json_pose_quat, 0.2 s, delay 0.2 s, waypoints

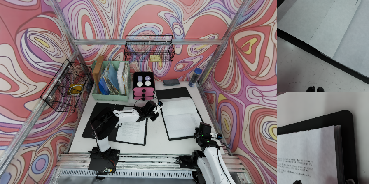R 196 -372 39, 56 -34 -76, -82 -10 -56, 43. L 307 -52 83, 46 -56 -69, -78 -63 0, 2. Camera -143 38 891, 63 8 -77, 9 -100 -2
{"right": {"position": [0.196, -0.372, 0.039], "rotation": [0.085, -0.658, 0.666, -0.339], "gripper": 0.043}, "left": {"position": [0.307, -0.052, 0.083], "rotation": [0.168, 0.828, -0.398, 0.356], "gripper": 0.002}}

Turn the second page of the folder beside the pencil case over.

{"right": {"position": [0.204, -0.346, 0.039], "rotation": [0.097, -0.681, 0.644, -0.335], "gripper": 0.044}, "left": {"position": [0.306, -0.052, 0.083], "rotation": [0.168, 0.829, -0.397, 0.356]}}
